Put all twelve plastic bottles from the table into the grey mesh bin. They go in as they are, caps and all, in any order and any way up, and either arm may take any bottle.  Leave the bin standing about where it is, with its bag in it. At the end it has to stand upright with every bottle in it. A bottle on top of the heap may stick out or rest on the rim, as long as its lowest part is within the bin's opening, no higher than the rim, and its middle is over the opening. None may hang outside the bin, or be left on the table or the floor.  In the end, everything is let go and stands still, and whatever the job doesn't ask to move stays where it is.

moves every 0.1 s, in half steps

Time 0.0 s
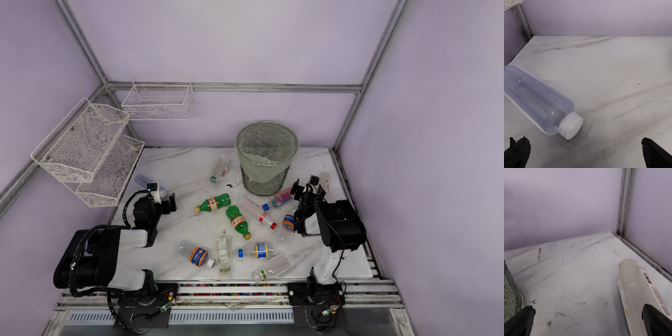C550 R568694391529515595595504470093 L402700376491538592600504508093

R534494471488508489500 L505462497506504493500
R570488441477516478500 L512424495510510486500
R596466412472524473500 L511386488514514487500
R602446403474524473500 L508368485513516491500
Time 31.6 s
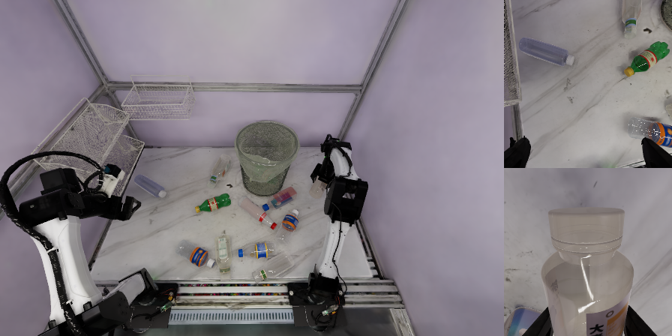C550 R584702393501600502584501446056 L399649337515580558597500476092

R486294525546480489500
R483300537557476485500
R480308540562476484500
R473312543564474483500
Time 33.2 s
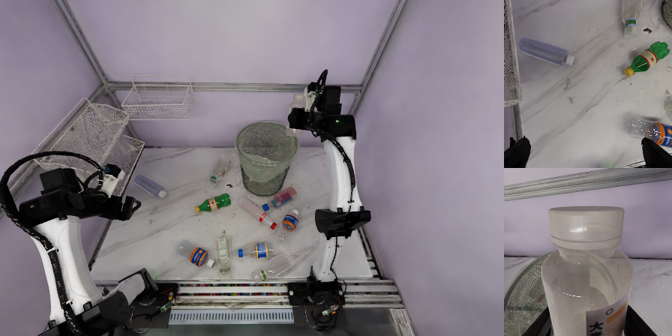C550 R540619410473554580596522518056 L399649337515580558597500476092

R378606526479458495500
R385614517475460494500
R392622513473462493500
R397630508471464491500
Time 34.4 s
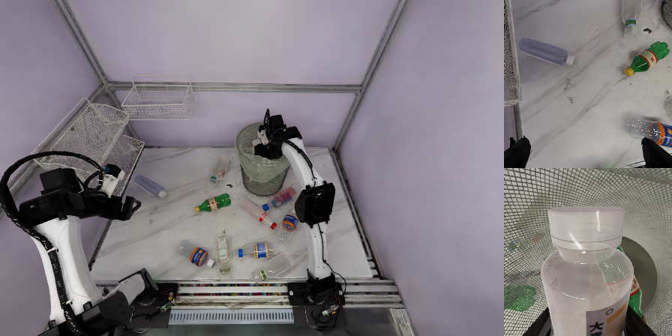C550 R512675409466587536590519538056 L399649337515580558597500476092

R478624499481490483500
R478616499483492486500
R480596497486492490500
R481580493487492493500
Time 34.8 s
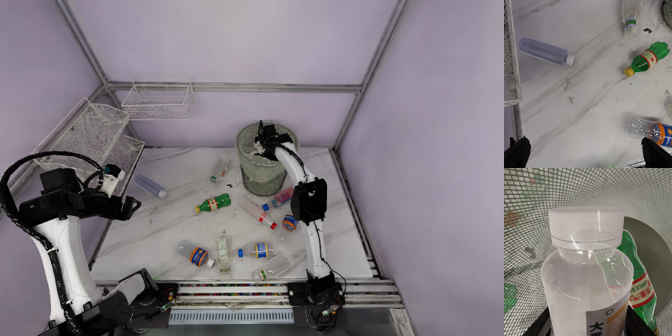C550 R510690408472592527591517538056 L399649337515580558597500476092

R482554498493494496520
R483536502496494499520
R483528502498494500513
R483528502498494500500
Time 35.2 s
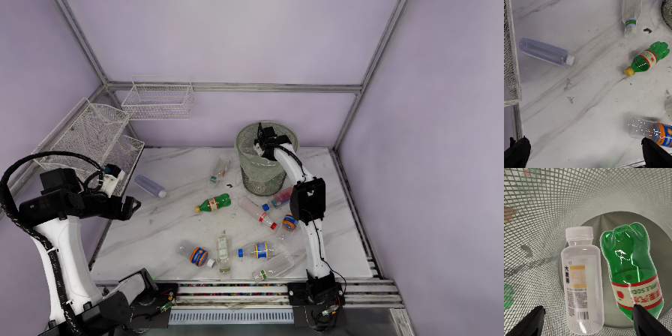C550 R510692407472593525591517538075 L399649337515580558597500476092

R484528500498494500500
R484528500498494500500
R491490502501496506500
R501446504505500512500
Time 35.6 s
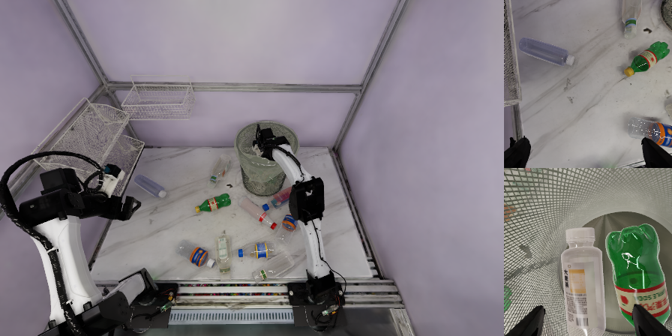C550 R509694407472593525590517540076 L399649337515580558597500476092

R512406509513502515500
R514378510519504517500
R524360510522506518500
R530342505527506517500
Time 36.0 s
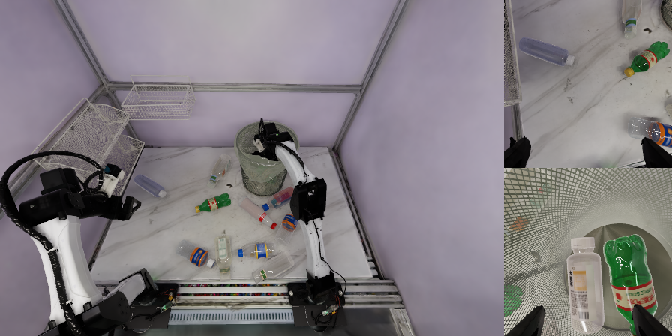C550 R509687409468591528590519540076 L399649337515580558597500476092

R531324501533506516500
R530316497536508513500
R530324485535508509500
R534338479534510504500
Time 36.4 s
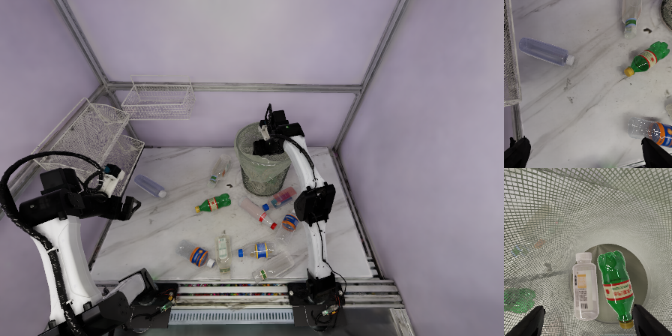C550 R513667412465584542590518540076 L399649337515580558597500476092

R540356462530512497500
R546364456529516491500
R548366440528518486500
R551368426529518482500
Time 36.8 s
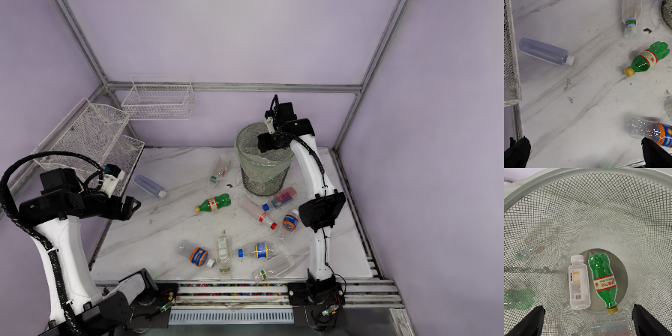C550 R518649406471579555593508537076 L399649337515580558597500476092

R537388425524514487500
R523408431518508492500
R515440456513506497500
R514466475507506498500
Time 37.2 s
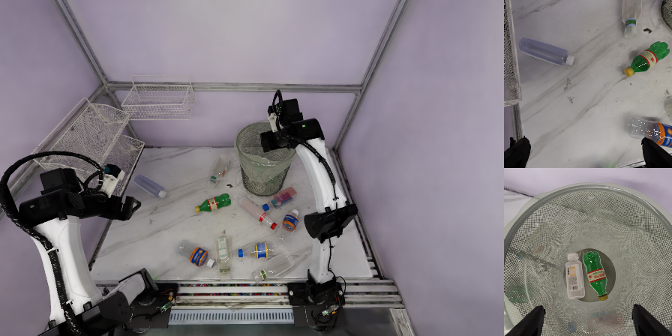C550 R520638398477575562594500535076 L399649337515580558597500476092

R512478484504506499500
R510474486504504501500
R507474487505504503500
R507474487505504503500
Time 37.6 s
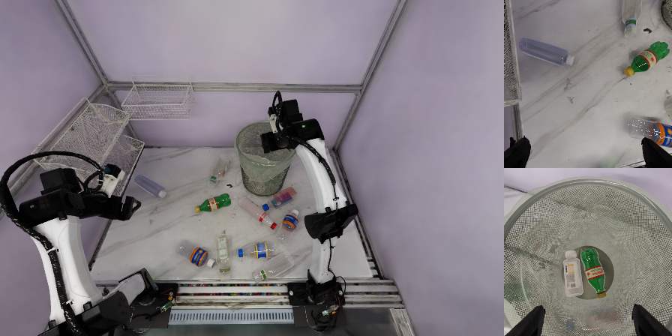C550 R521639398478576561594499534076 L399649337515580558597500476092

R507472489505502503500
R505474489505502503500
R504478493
R503484497
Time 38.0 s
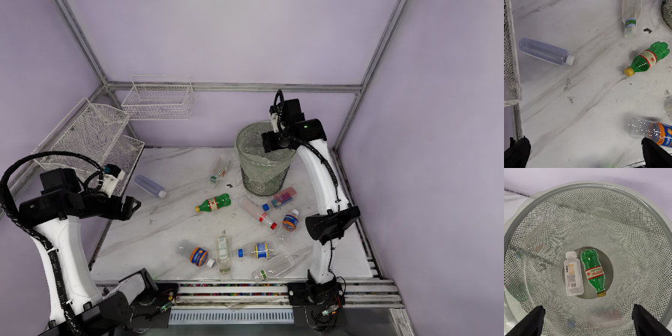C550 R522636397478575563594500533076 L399649337515580558597500476092

R502490499
R500496500
hold
hold
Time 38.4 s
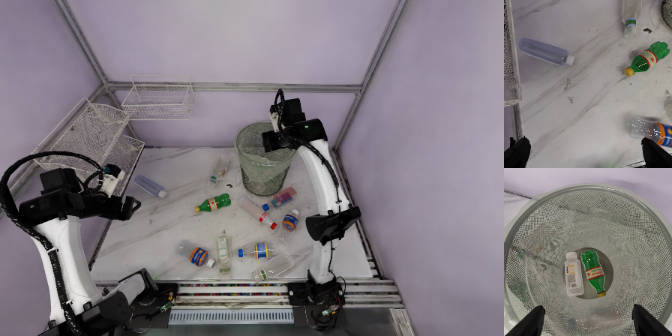C550 R522636396478574563594500533076 L399649337515580558597500476092

R520492451496518501512
R538486402489534503512
R546494363485544511507
R544502352484548517500
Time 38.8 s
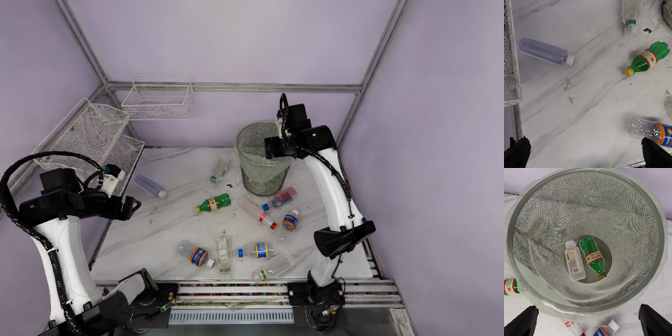C550 R526632381484575563598504520088 L399649337515580558597500476092

R539554367477552519500
R530596386470556522500
R527644416465562516500
R525660438468566513500
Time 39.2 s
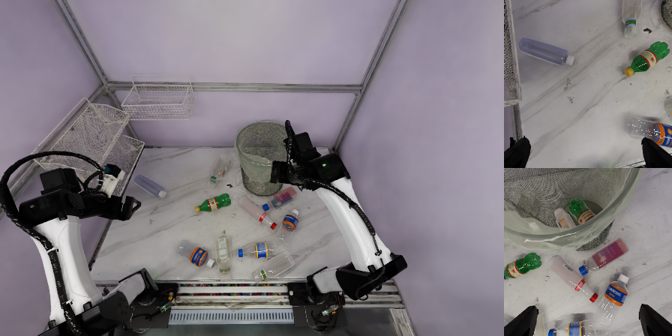C550 R531642361490582556599514498088 L399649337515580558597500476092

R528668460474568506500
R528670468479568503500
R529662472483562496500
R529656472485556492500
